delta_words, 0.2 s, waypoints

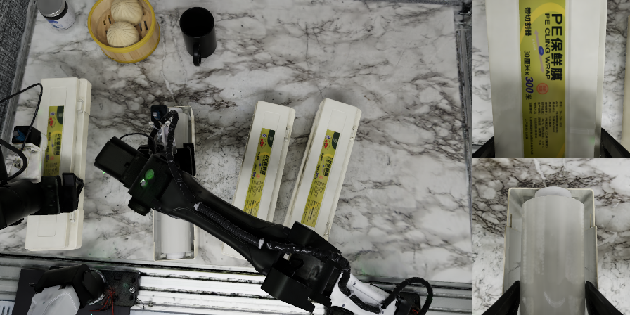R -140 713 167, 0 85 52, 100 -3 4, 63. L -346 631 80, -1 94 33, 100 0 3, 83. Camera 780, 0 98 21, 100 0 0

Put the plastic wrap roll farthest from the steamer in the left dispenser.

R right 0 tipaway 0 close 19 L tipaway 0 close 13
